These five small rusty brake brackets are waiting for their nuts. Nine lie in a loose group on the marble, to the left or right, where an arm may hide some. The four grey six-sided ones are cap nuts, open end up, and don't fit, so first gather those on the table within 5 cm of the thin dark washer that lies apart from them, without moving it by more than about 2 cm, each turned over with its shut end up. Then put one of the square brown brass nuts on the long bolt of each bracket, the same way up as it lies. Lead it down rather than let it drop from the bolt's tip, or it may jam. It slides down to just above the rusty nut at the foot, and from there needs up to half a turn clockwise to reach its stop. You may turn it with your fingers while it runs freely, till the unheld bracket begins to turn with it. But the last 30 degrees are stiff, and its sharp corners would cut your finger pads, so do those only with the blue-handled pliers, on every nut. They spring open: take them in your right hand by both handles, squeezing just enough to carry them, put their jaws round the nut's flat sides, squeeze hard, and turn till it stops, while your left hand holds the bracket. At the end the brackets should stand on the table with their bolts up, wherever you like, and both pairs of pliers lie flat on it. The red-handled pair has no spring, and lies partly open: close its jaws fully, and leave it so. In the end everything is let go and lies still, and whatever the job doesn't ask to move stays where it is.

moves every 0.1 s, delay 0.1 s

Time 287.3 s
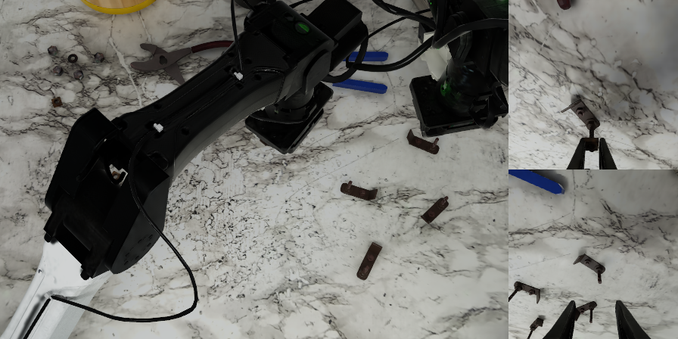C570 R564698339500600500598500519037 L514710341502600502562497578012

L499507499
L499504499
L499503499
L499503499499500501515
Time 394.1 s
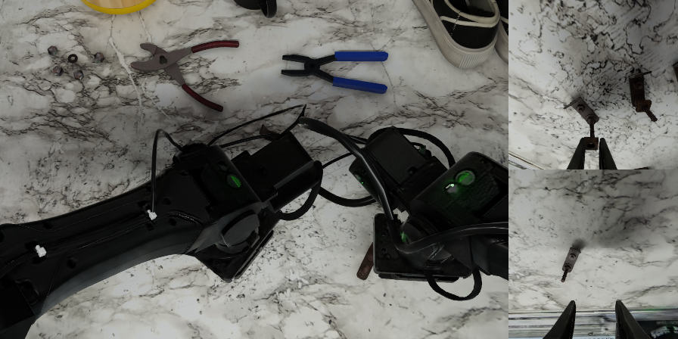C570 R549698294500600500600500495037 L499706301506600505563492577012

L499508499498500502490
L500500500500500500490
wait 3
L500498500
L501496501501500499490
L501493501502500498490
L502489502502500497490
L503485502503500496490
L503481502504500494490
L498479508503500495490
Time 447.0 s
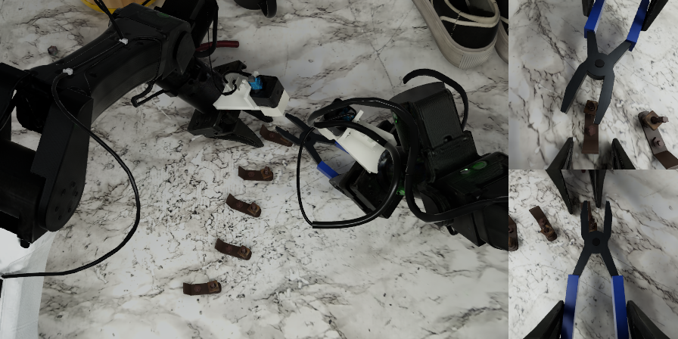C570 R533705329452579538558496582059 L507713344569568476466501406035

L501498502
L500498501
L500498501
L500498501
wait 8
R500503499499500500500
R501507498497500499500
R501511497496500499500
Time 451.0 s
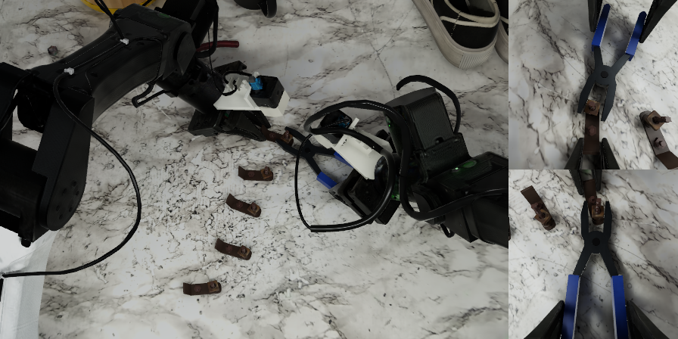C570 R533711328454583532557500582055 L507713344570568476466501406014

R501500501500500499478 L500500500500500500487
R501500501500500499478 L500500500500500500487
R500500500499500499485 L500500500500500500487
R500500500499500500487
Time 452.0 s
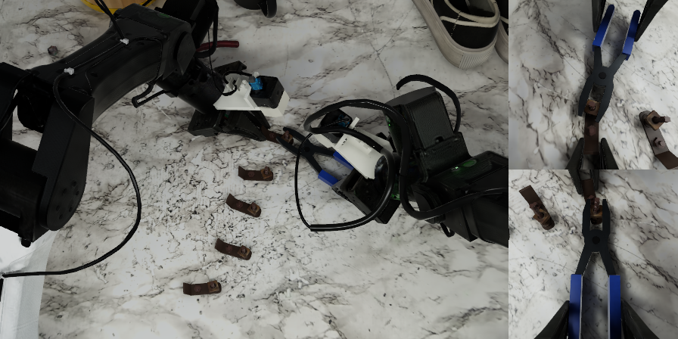C570 R533711328454583532558500581047 L507713344569568476466501406014

R500499502500517500490
R498499499501520499490
R498499496501522499490 L501500498
R499500494501523499490 L503500497
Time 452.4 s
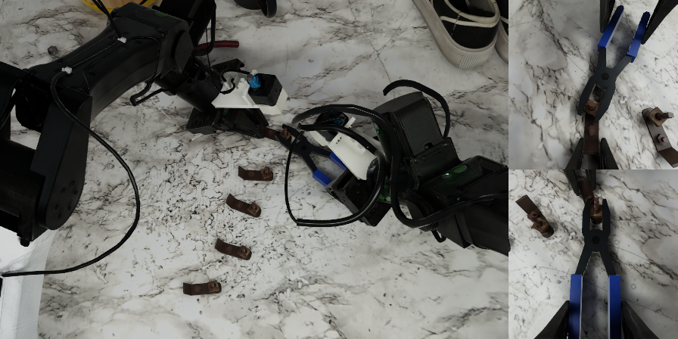C570 R531710327458583536567502574047 L506713345569568477467502406014

R499500493501524499490 L503500497
R499501493501524500490 L503500497
R499501493501524500490 L503500497
R499501493501524500490 L502500497
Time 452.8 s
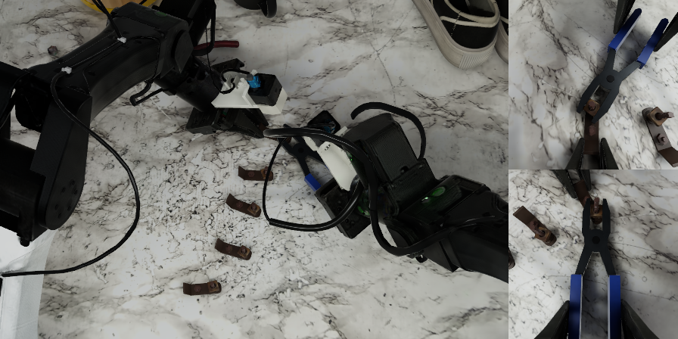C570 R528710324466584543579501561047 L506713345569568477467502406014

R497501493501522500490 L502500497
R495501492501519500490 L502500497
R494501494501515500490 L501500498
R493500496501511500490
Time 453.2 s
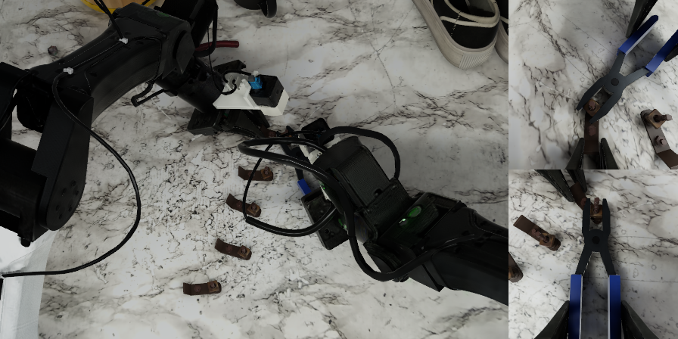C570 R525711321474583549588500548047 L507713344569568476466501406014

R495500499501508501490
R497500500500505501490
R498499501500504501490
R498499501500504502490
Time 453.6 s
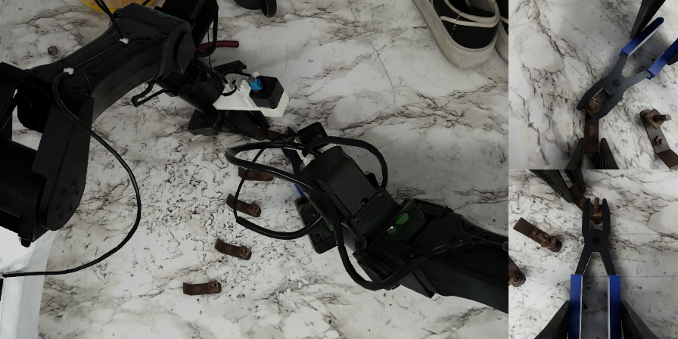C570 R524711320476583550589499545047 L507713344569568476466502406014

R498499500500504502490
R498500500500503502490
R498500500500503502490
hold
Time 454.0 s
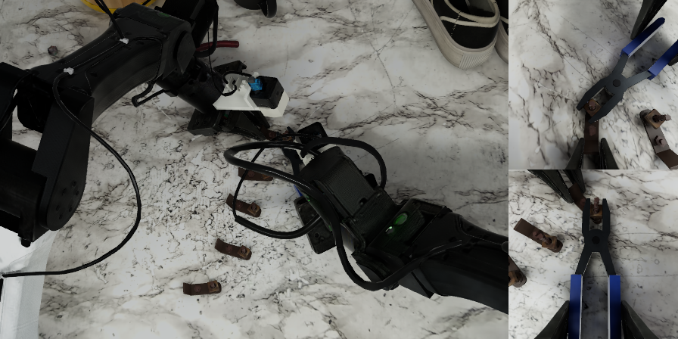C570 R524711320476583550590499544047 L507713344569568476466502406014

hold
hold
hold
hold
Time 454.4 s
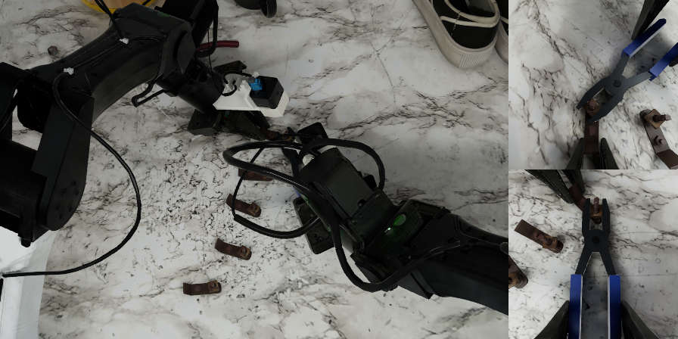C570 R524711320476583550590500543047 L507713344569568476466502406014

R500500501500500500508 L500500500499500500523
R500499501 L500500500499500500523
R501499502 L500500500499500500518
R501497502 L499501501
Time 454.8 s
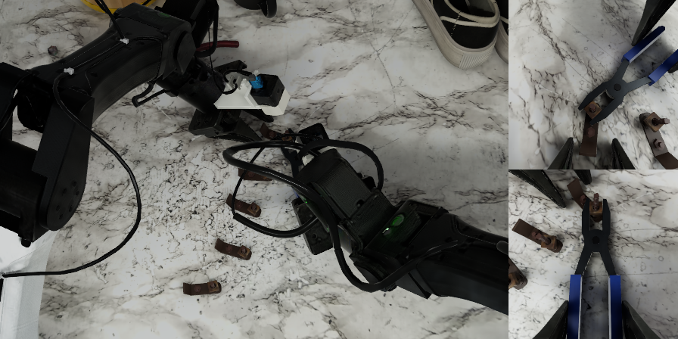C570 R524712320476584549591501541049 L507712344570567475467500406035

R500495503 L498502502
R500496502 L498502502
R500496502 L498502502
R500496502 L498503502
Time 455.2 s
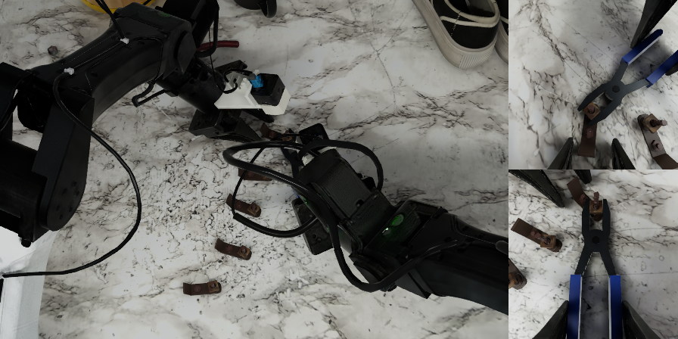C570 R524712320476584549591501542049 L507712344570567475467500406035

R499496502 L498503502
R499496501 L498503502
R499496501 L498503501
R500497501 L498504501
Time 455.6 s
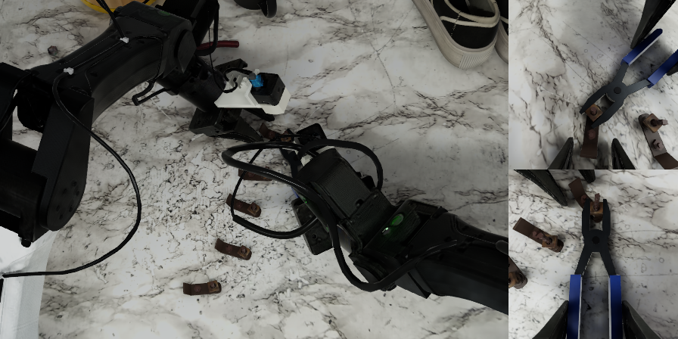C570 R523711320476584549590500543049 L507712344570567476466501406035

R500497501 L498504500
R500498500 L499503500
L499503500
L499502500
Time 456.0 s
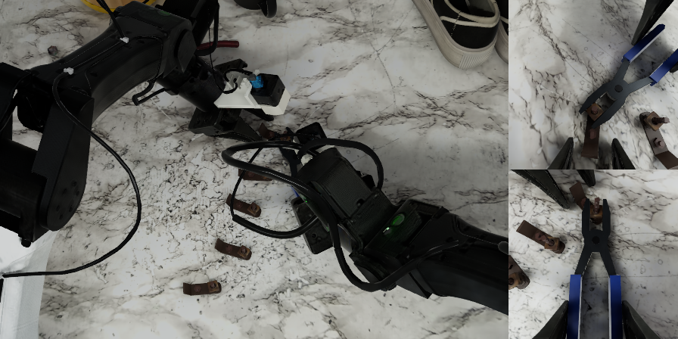C570 R523711320476583550590500543049 L507712344569568476466501406035

L499502500
L499502499
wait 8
R501500500500501500508
hold
hold
hold
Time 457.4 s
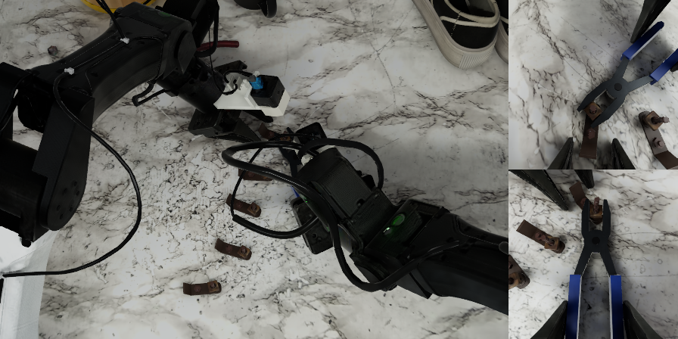C570 R523711320476583550590500543051 L507713344569568476466501406035

hold
hold
R500498501501500501500 L501495502502500499500
R499495501 L502490503503500499500
R498490502503500502508 L502481504505500498500
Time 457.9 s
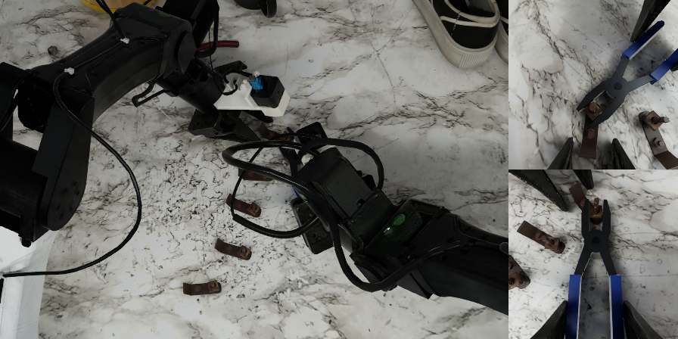C570 R523710320475583550590501543051 L507713344569568476466501406035

R498486502503500503500 L503473506507500497500
R497482503504500504500 L504467509509499496500
R497480504505500505500 L505461512510498495500
R495481502505497505508 L503463511510496496500
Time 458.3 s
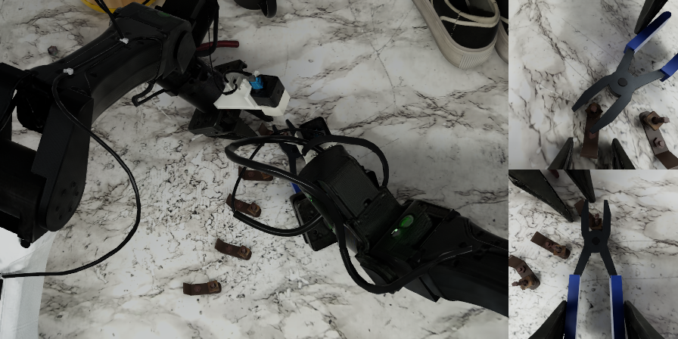C570 R522704321472580554590503543053 L507711345570568478466504406035

R493482501505494504500 L500468508508493497500
R491490498504485501509 L492475495504489498500
R489496496503477498500 L485478487501485499500
R493501499503467496500 L480479480500483499500
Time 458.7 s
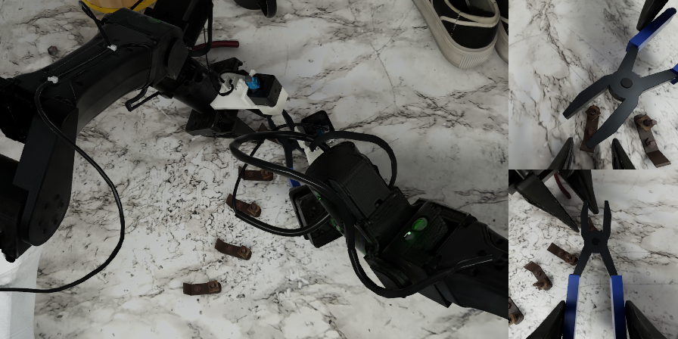C570 R521700321466577554587503550056 L505709340571568482473503404035

R498502502503461496500 L479477481502482498500
R502502504504456495500 L482478487504483498500
R501502503505452495500 L486481491505485497500
R499501501504449495500 L496487501507489497500
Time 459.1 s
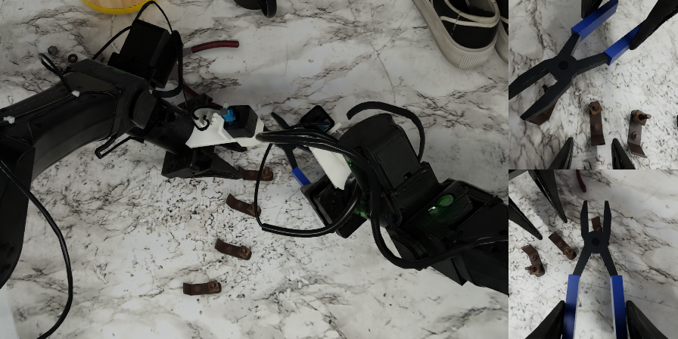C570 R525700325456578544567497574057 L498707329573568489487499401035

R498502501503448495500 L503493506507492497500
R500504500502447496500 L509497510507495497500
R502506497501447496500 L511499510507497497500
R504506495500448497500 L511499508506499498500
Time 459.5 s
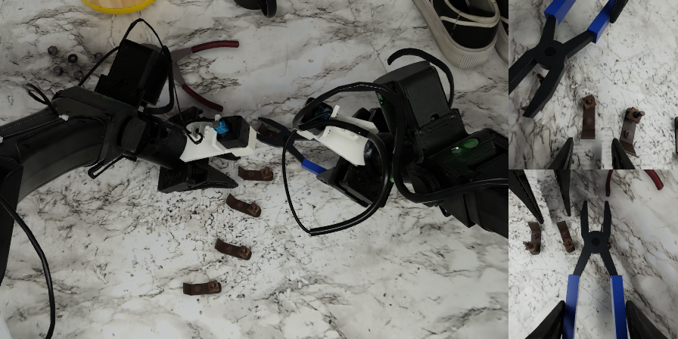C570 R528698331447580526531489595057 L497709329574567495493501400035

R504505494499449497500 L510500505504500499500
R502503498499453498500 L507499504503499499500
R501502502498457499500 L505498504
R500505502497466501500 L504496504
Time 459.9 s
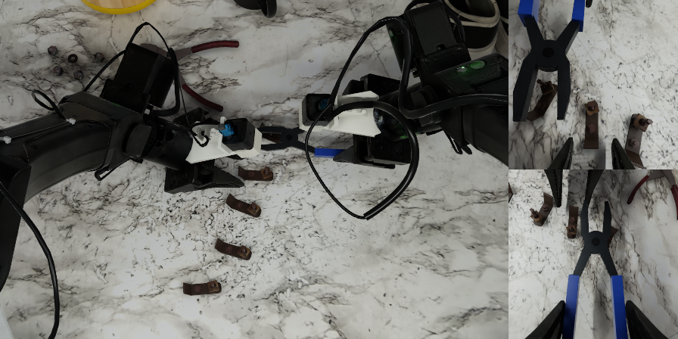C570 R529697338446583508489483598057 L499710329574567496493502400035

R499508500495474502500 L504495504
R499514490492483502500 L504495504
R498518485489488503500 L504496503
R497520483488492503500 L503496503
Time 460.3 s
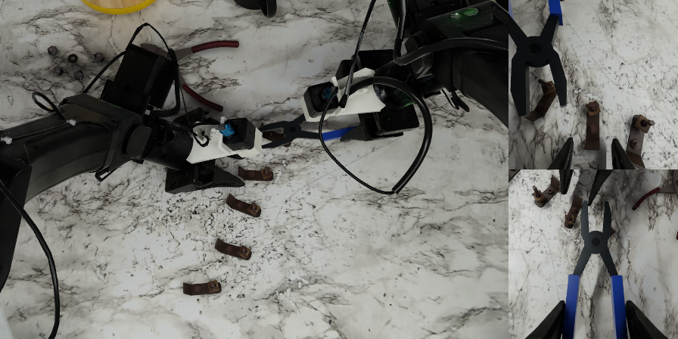C570 R530698342447585500471481594057 L499710329575567497493503400035

R497520484488495503500 L502496502
R497517486489496504500 L501496502
R496513487490497504500 L500497501
R496511488491497504500 L500497501
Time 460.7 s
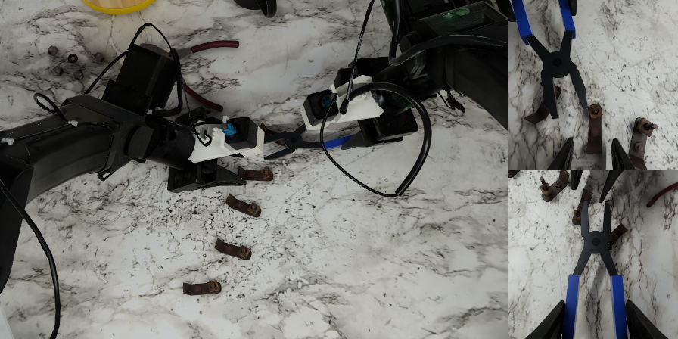C570 R530701341448585496468485594057 L500710330575567498494504400035

R496509488491498504500 L500497501
R496508488491498504500 L500497500
R496508488491498504500 L500497501
R496508488491498504500 L500497500
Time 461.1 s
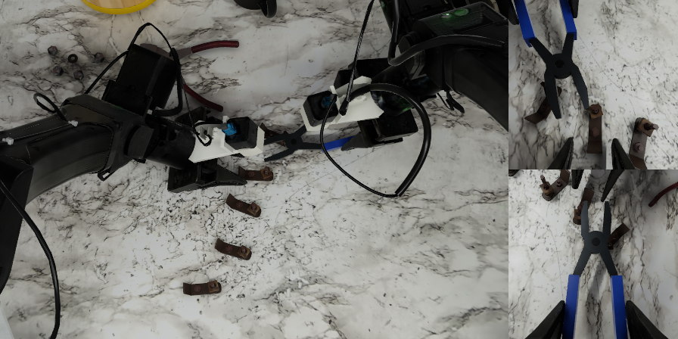C570 R530702341448585495468486594057 L500710330575567498494504400035

R497507489492498504500 L500497500
R498503493495499503500 L500497500
R498499496498499503500
R499498499
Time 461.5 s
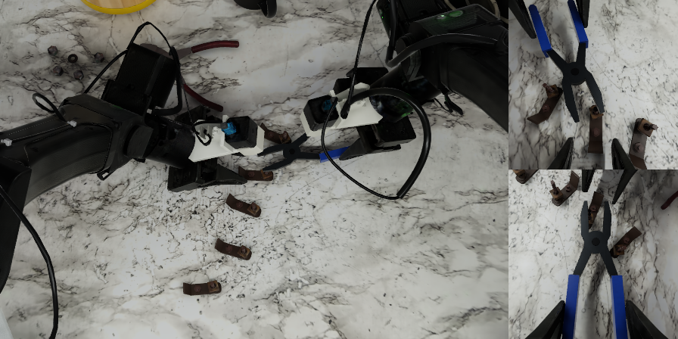C570 R529704338445583489467491594057 L500709330575566499494505400035

hold
hold
hold
hold
